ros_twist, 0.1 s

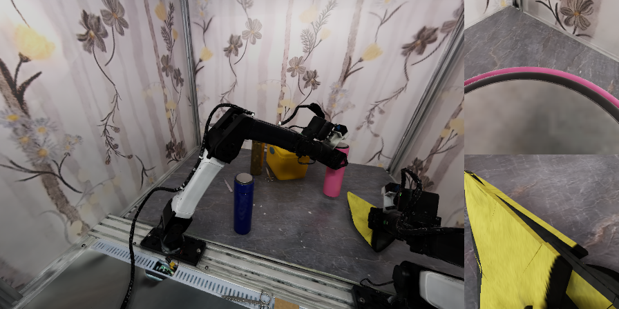R 258 -320 68, 81 -4 -59, -6 -100 -1, 9. L 396 -195 193, 51 -73 -45, -80 -60 8, 63. Camera -283 25 536, 84 25 -48, 29 -96 0

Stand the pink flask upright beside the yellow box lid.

right_twist: {linear: {x: 0.006, y: -0.024, z: -0.024}, angular: {x: 0.00, y: 0.05, z: -0.07}}
right_gripper: {position: 0.000}
left_twist: {linear: {x: -0.007, y: -0.009, z: 0.008}, angular: {x: -0.07, y: 0.01, z: -0.03}}
left_gripper: {position: 0.022}
